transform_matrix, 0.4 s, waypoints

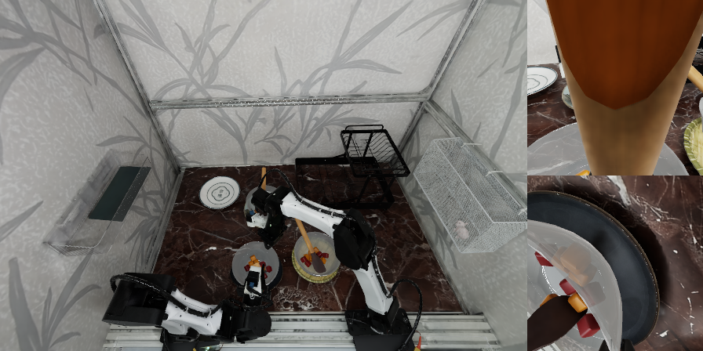R 242 43 91, -25 24 -94, 72 -60 -34, 6. L 143 74 142, 97 -22 -6, -22 -98 -1, 17. Camera -132 36 904, 67 1 -75, -3 -100 -4
right matrix: 0.644 0.722 -0.252 0.242 0.765 -0.600 0.235 0.043 0.018 -0.344 -0.939 0.091; gripper: 0.006
left matrix: 0.059 -0.221 0.973 0.143 -0.021 -0.975 -0.220 0.074 0.998 -0.007 -0.062 0.142; gripper: 0.017

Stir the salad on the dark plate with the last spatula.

right matrix: 0.644 0.722 -0.252 0.242 0.765 -0.600 0.235 0.043 0.019 -0.344 -0.939 0.091; gripper: 0.002
left matrix: 0.062 -0.023 0.998 0.187 -0.031 -0.999 -0.021 0.093 0.998 -0.029 -0.062 0.147; gripper: 0.000
